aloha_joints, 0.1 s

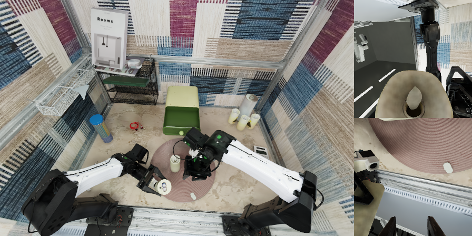R joints 53 85 81 -75 -20 55, 130 -38 194, -18 34 -92, -4 -94 -34, 38. L joints -28 71 30 -29 85 -100, 90 69 166, -44 -90 -6, 89 -44 14, 52. Camera -99 6 817, 66 3 -75, 7 -100 1
[-0.489, 1.239, 0.515, -0.514, 1.488, -1.741, 0.56, 0.917, 1.484, 1.418, -1.306, -0.351, 0.967, 0.41]

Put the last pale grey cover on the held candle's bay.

[-0.490, 1.236, 0.511, -0.508, 1.477, -1.753, 0.12, 1.031, 1.459, 1.202, -1.185, -0.126, 0.719, 0.41]
